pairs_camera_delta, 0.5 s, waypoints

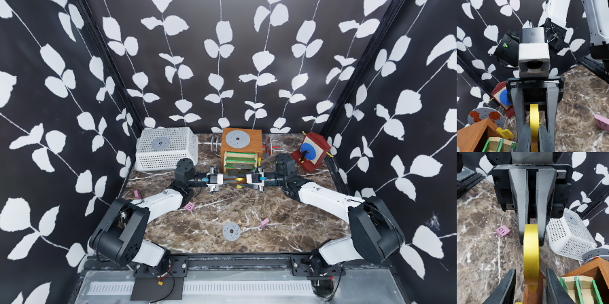R 50 113 748, -97 7 24, -2 -98 19, 34. L 21 105 706, 100 0 1, 0 98 -17, 8. Camera 856, 1 -64 -77

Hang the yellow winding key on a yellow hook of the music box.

R: position x=-3 y=-2 z=+1 rotation rx=+0.5 ry=+0.5 rz=+0.8 grip=+1 | L: position x=+0 y=+0 z=+0 rotation rx=+0.1 ry=+0.0 rz=+0.0 grip=-8
